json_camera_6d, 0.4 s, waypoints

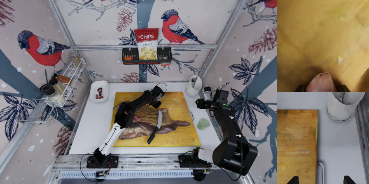R 457 75 821, 1 -7 100, 100 0 -1, 53. L 161 115 996, 34 38 86, 66 55 -51, 42. Camera 876, -1 -65 -76
{"right": {"position": [0.457, 0.075, 0.821], "rotation": [-0.003, -0.998, -0.069, 1.000, -0.003, -0.006], "gripper": 0.053}, "left": {"position": [0.161, 0.115, 0.996], "rotation": [0.666, -0.743, 0.062, 0.663, 0.552, -0.505], "gripper": 0.042}}

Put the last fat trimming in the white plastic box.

{"right": {"position": [0.458, 0.075, 0.821], "rotation": [-0.003, -0.998, -0.068, 1.000, -0.002, -0.005], "gripper": 0.053}, "left": {"position": [0.158, 0.114, 0.989], "rotation": [0.666, -0.741, 0.091, 0.674, 0.544, -0.500], "gripper": 0.025}}
